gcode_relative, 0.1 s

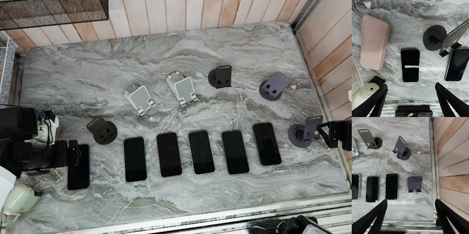R 265 -440 201, 51 2 -86, -2 -100 -3, 93. L 301 315 128, 17 1 -99, -1 -100 -1, 93. Camera 151 2 771, 33 -4 -94, -13 -99 -1

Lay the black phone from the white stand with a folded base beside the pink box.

M2
